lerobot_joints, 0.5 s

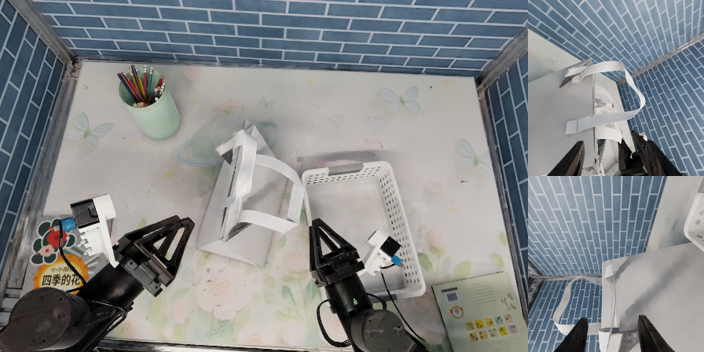R joints 52 64 14 49 25 91, 266 -91 214, 90 43 -1, -1 0 -100, 45. L joints -37 39 38 -8 -1 -56, 241 124 311, 79 -59 -16, -23 -54 81, 54. Camera 147 -1 796, 34 1 -94, 6 -100 1
{"right_j1.pos": 52.0, "right_j2.pos": 64.0, "right_j3.pos": 14.1, "right_j4.pos": 48.8, "right_j5.pos": 25.3, "right_j6.pos": 90.6, "right_grip.pos": 49, "left_j1.pos": -36.6, "left_j2.pos": 39.2, "left_j3.pos": 37.5, "left_j4.pos": -7.5, "left_j5.pos": -0.6, "left_j6.pos": -56.0, "left_grip.pos": 58}

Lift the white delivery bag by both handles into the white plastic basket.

{"right_j1.pos": 52.0, "right_j2.pos": 64.1, "right_j3.pos": 14.1, "right_j4.pos": 48.8, "right_j5.pos": 25.3, "right_j6.pos": 90.6, "right_grip.pos": 50, "left_j1.pos": -20.9, "left_j2.pos": 53.8, "left_j3.pos": 35.0, "left_j4.pos": 19.2, "left_j5.pos": 32.7, "left_j6.pos": -79.7, "left_grip.pos": 59}
